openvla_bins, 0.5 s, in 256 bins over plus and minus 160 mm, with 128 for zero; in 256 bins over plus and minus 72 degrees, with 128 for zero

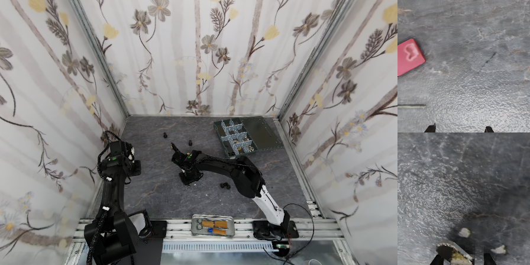R -56 272 900, -13 64 76, 85 -32 41, 29. L -321 188 806, -7 30 95, 98 -13 12, 40. Camera 884, 2 -63 -77

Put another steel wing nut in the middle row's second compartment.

141 99 106 131 123 133 0 128 128 128 128 128 128 106
